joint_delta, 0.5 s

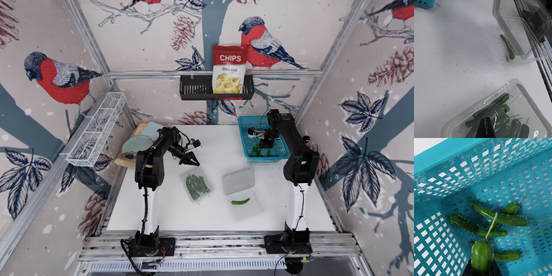R joints 1 133 130 -80 -9 -64, 475 -266 116, 11 18 -98, 91 -42 2, 12. L joints -9 132 111 -90 57 86, 357 105 124, -33 -79 -52, -91 11 41, 0. Camera -107 60 898, 64 -1 -77, -2 -100 0

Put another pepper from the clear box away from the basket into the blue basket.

R495525383622499500512
